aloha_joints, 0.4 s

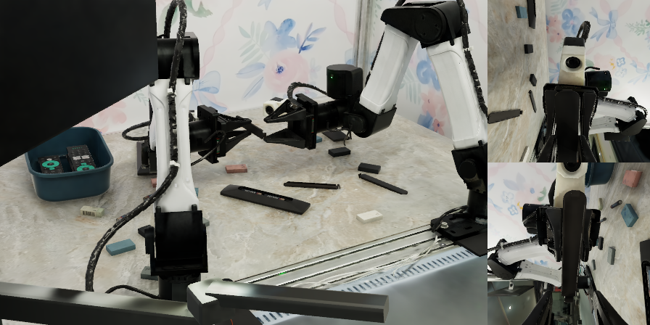R joints 19 115 42 69 -72 83, 314 -31 127, -1 100 -3, 4 -3 -100, 38. L joints -20 120 49 68 68 -88, 346 12 128, 4 -100 -1, 2 -1 100, 16. Camera -829 658 639, 80 -44 -40, -48 -88 1
[-0.344, 2.087, 0.852, 1.182, 1.179, -1.529, 0.18, 0.328, 2.007, 0.727, 1.203, -1.249, 1.456, 0.42]

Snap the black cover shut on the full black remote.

[-0.325, 2.037, 0.817, 1.084, 1.177, -1.455, 0.11, 0.312, 1.768, 0.680, 0.602, -1.182, 0.933, 0.43]
